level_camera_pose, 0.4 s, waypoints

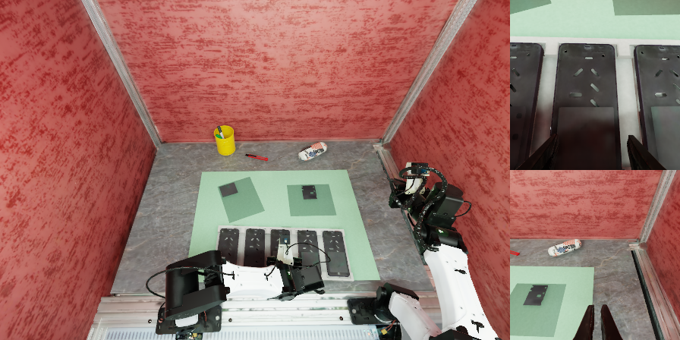R 438 631 429, -4 36 93, 100 1 3, 4. L 85 840 250, 6 76 64, 100 -4 -5, 64. Camera 883, -1 79 61, 100 2 0
R609658357496536593600501503004 L521710312506576564600496495064

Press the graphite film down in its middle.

R609658357497536593600501503004 L521708312507575565600494496049
